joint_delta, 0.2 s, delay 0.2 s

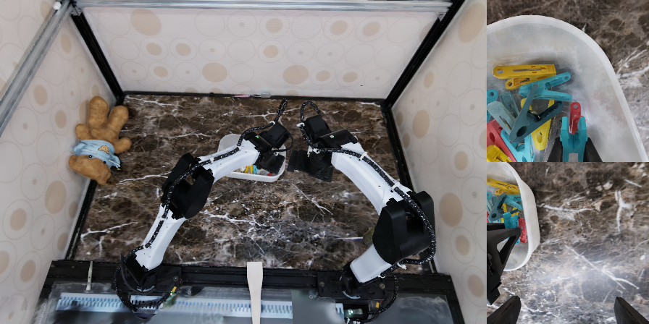R joints 23 94 76 -58 0 36, 319 -170 140, 21 9 -97, -20 -97 -13, 88. L joints -45 134 109 -42 -2 -16, 392 -72 50, 30 -25 -92, -49 -87 8, 16. Camera -126 17 961, 50 1 -87, 3 -100 0

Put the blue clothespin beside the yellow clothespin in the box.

R500495500500500499501 L500498502499499496484
